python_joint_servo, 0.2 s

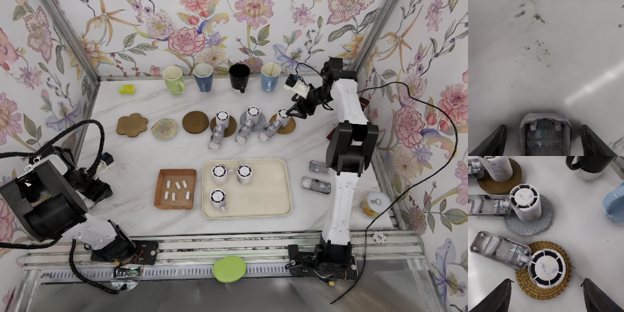R joints -1 141 133 -66 -39 -66, 534 -216 110, 23 61 -76, 94 -34 1, 71. L joints 42 87 43 -42 13 72, 201 440 15, 21 -13 -97, -49 -87 1, 69. Camera -137 -41 878, 50 3 -87, 7 -100 0
right.servo_j([-0.022, 2.462, 2.314, -1.150, -0.678, -1.160])
right.gripper.move(0.071)
left.servo_j([0.740, 1.522, 0.751, -0.739, 0.233, 1.257])
left.gripper.move(0.069)

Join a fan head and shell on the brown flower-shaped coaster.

right.servo_j([-0.021, 2.440, 2.303, -1.140, -0.684, -1.159])
left.gripper.move(0.070)
